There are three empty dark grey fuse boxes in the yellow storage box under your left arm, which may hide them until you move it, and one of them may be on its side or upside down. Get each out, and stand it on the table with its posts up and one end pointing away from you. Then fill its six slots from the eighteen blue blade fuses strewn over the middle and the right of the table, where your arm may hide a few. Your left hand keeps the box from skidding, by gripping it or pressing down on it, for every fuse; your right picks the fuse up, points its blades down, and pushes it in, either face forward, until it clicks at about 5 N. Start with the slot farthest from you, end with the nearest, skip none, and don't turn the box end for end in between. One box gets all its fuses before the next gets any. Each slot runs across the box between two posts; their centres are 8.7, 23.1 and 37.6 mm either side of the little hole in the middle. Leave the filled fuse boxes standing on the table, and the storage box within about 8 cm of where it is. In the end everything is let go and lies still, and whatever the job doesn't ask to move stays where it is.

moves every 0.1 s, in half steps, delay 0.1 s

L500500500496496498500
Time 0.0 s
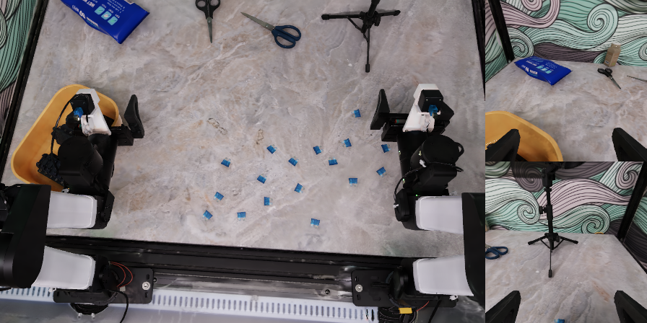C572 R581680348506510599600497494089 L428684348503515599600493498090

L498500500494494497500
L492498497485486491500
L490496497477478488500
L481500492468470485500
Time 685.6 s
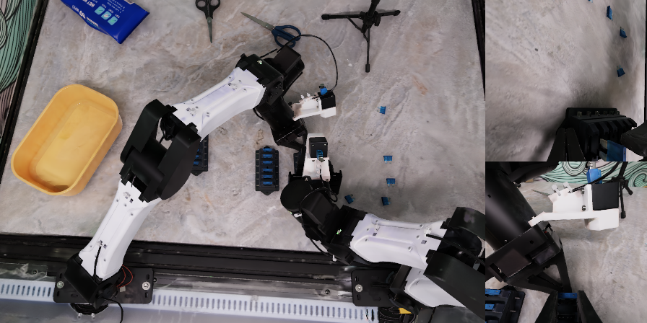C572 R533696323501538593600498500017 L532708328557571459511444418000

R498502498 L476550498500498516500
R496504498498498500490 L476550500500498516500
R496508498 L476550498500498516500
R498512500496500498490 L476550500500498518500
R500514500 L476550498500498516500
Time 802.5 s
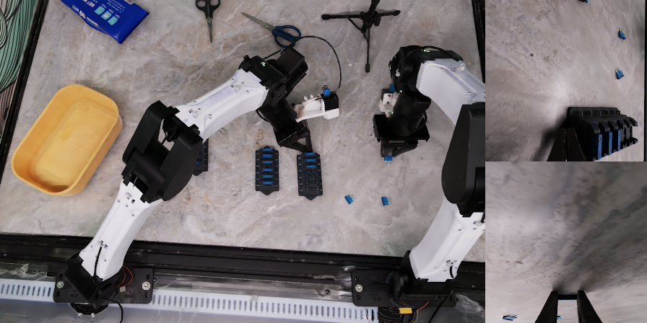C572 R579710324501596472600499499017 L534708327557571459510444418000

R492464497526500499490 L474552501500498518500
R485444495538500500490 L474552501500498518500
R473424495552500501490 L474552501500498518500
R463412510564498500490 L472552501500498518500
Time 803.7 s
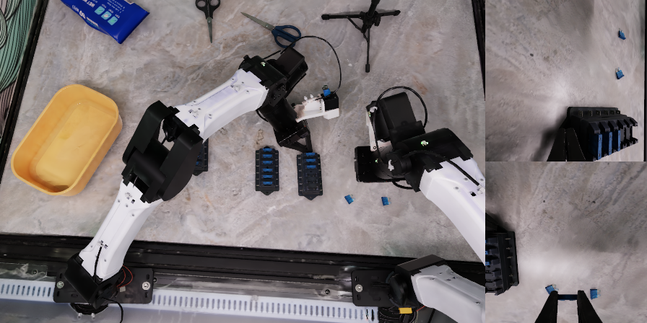C572 R561692311500596527600499503017 L534708327557571459510444418000

R453448513557510502490 L474552501500498518500
R453446517563516504490 L474552501500498518500
R438450504569512503490 L472552501500498518500
R434446506575514509490 L472552501500498518500
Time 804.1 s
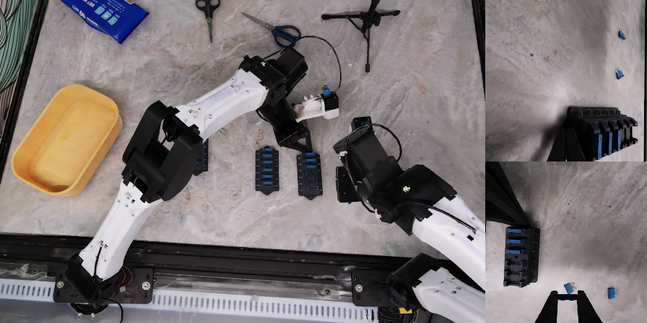C572 R551690306501589545600495507017 L534708327557571459510444418000

R441446518578520512490 L474552499500498518500
R446446523580522514490 L474552501500498518500
R451446531580522516490 L474552501500498518500
R455448535580520518490 L474552501500498518500
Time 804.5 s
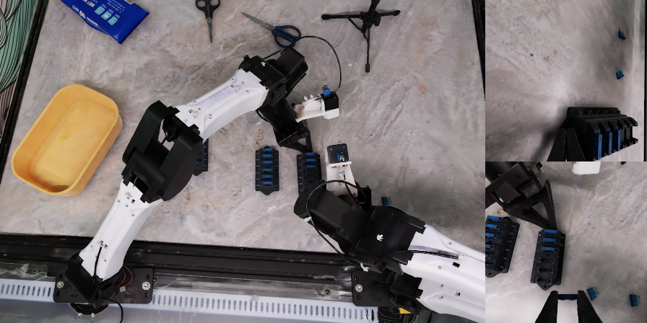C572 R541689302501573568599491509017 L534708327557571459510444418000

R466454540574518521490 L474552501500498518500
R470456541571516523490 L474552501500498518500
R476464543557514525490 L472552501500498518500
R480472540545510524490 L474552501500498518500
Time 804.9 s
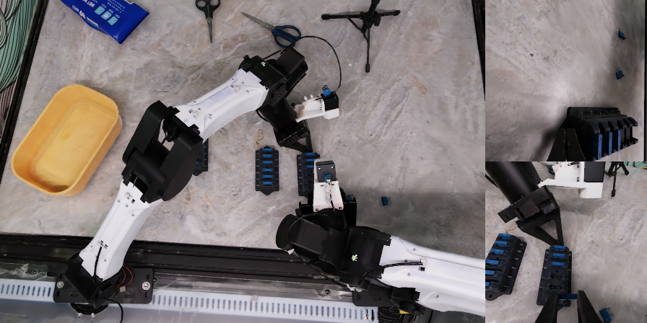C572 R537692305503553585599488504017 L534708327557571459510444418000

R481464532532508523490 L474552499500498518500
R483468530526506520490 L472552501500498518500
R485470528522506516490 L474552501500498518500
R492480525519506512490 L474552501500498518500
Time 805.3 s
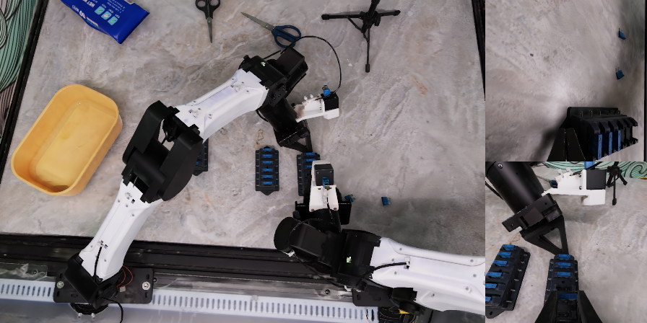C572 R535693307501545589600493502017 L534708327557571459510444418000

R494482523517506510490 L474552501500498518500
R492480521515506513490 L474552501500498518500
R492476519515506513490 L474552501500498518500
R492478517515504513490 L472552501500498518500
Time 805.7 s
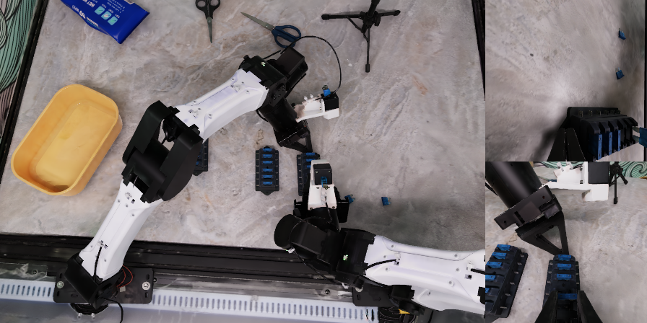C572 R535696309501544590600493502017 L534708327557571459510444418000

R494480517515504511490 L474552501500498518500
R495478515513504511490 L474552501500498518500
R493474515513506511490 L472552501500498518500
R493470513513506511490 L474552501500498518500
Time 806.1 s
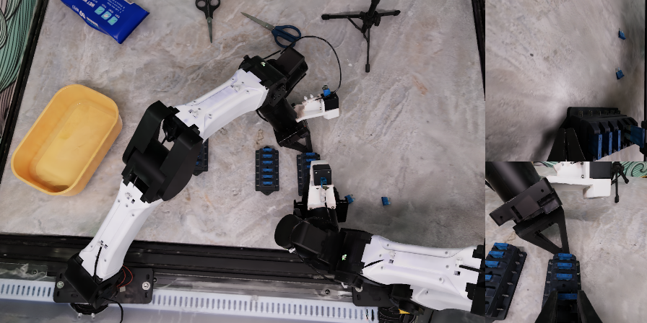C572 R535698309501543590600494502017 L534708327557571459510444418000

R493472513513506511490 L474552501500498518500
R493470513513504511490 L474552501500498518500
R493468513513506511490 L472552501500498518500
R495468513513506511490 L474552501500498518500
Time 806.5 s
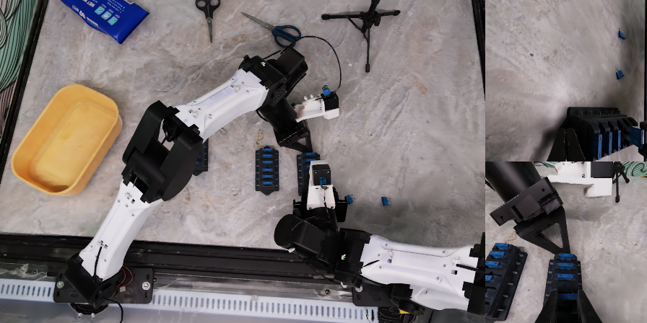C572 R535698309501543590600494502017 L534708327557571459510444418000

R495468513513506509490 L474552501500498518500
R497472510511504509490 L474552501500498518500
R497476508509504507490 L474552501500498518500
R497478508507502507490 L472552501500498518500
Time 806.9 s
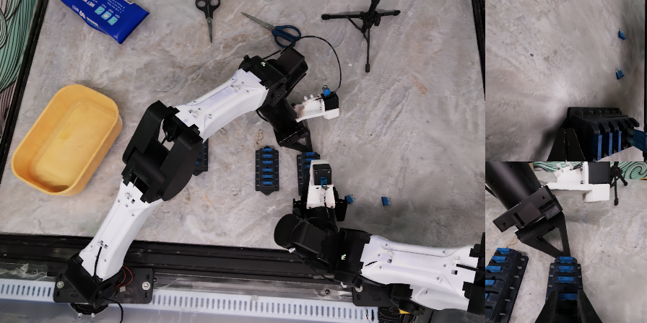C572 R535697310501541591600496501017 L534708327557571459510444418000

R499484506507502505490 L472552499500498518500
R498490504 L472554499500498518500
R498496502 L472554499500498520500
L472552499500498518500
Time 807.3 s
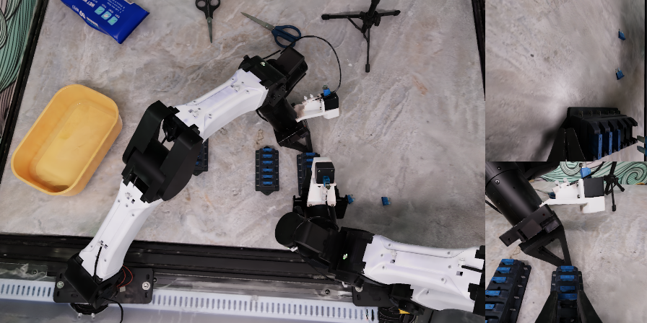C572 R534694311501537593600499499017 L534708327557571459510444418000

R500506498 L472552499500498518500
R500506496 L474552499500498518500
R500506496 L474552499500498518500
R500506498 L472552499500498518500
R500506498 L472552499500498518500
R500506498 L472552499500498518500
R500506498 L472552499500498518500
R500506498 L472552499500498518500
R500506498 L472552499500498518500
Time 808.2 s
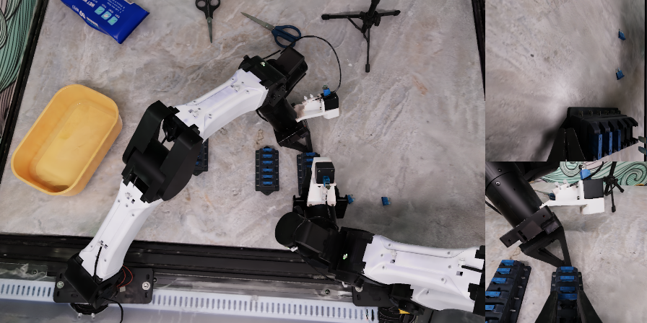C572 R534694311501537593600499499017 L534708327557571459510444418000

R500504498 L472552499500498518500
R500504498 L472552499500498518500
R500504498 L472552499500498518500
L472552499500498518500
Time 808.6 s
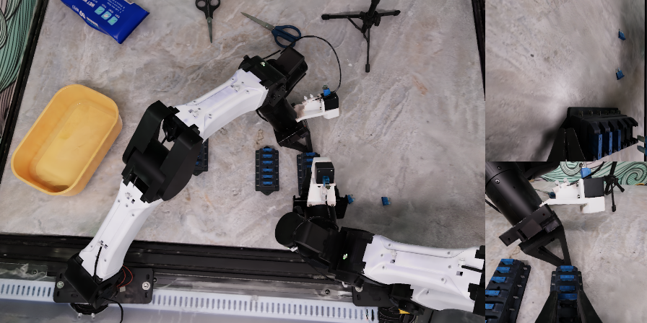C572 R534694311501537593600498499017 L534708327557571459510444418000

L472552499500498518500
R500504498 L472552499500498518500
R498506498498500500490 L472552499500498518500
R500510498498500496490 L472552499500498518500
R502512500 L472552499500498518500
R502512500498500496490 L472552499500498518500
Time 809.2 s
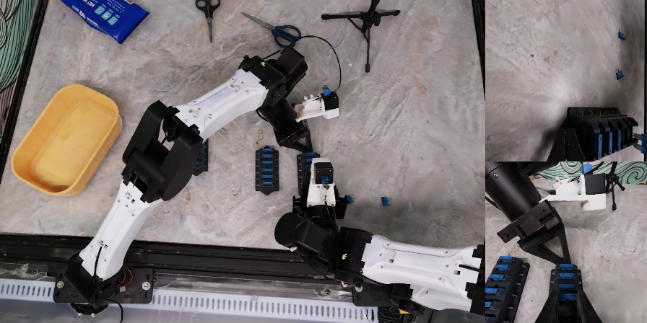C572 R535695311502538592600497500017 L534708327557571459510444418000

R500512500498500496490 L472552499500498518500
R500512500496500496490 L472552499500498518500
R500512500 L472552499500498518500
R498512500496500498490 L472552499500498518500
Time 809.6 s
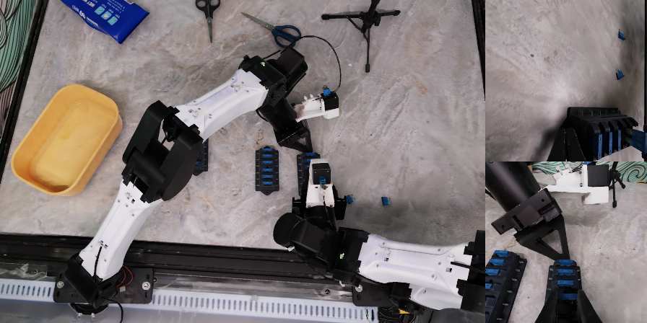C572 R535697311502540592600494500017 L534708327557571459510444418000

R498512500 L472552499500498518500
R498510500496500500490 L472552499500498518500
R498508500 L472552499500498520500
R498508500 L472552499500498520500
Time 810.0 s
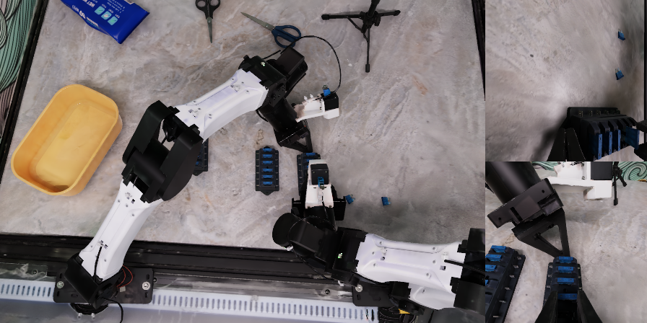C572 R535698310503541591600492501017 L534708327557571458510444418000

R498508500 L472552499500498520500
R498506500 L472552499500498520500
R498506500 L472552499500498520500
R498506500 L472552499500498520500
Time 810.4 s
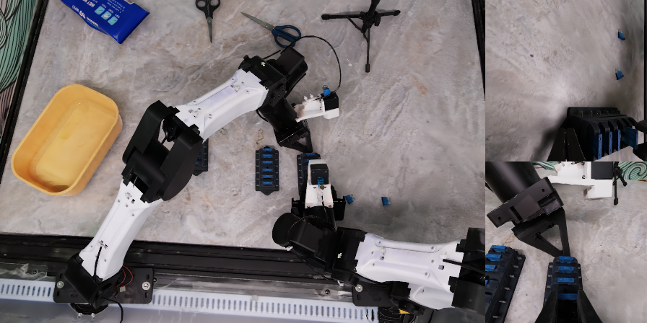C572 R535699310503541591600492501017 L534708327557571458510444418000

R498504500 L472552499500498520500
L472552499500498520500
L472552501500498520500
L472552501500498520500
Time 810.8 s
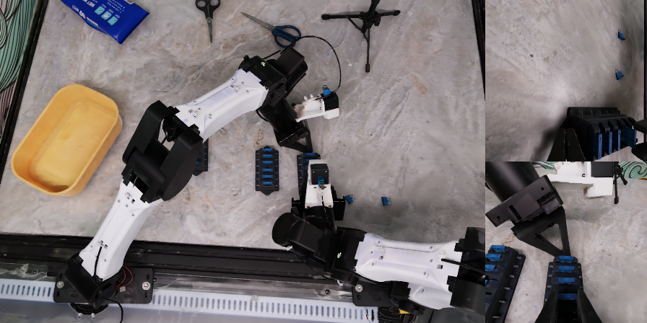C572 R535699310503541591600493500017 L534708327557571458510444418000

R498502502500500500504 L472552501500498520500
R498500504 L472552499500498520500
R496500504504502502514 L472552499500498520500
R499500506506502503500 L472552499500498520500
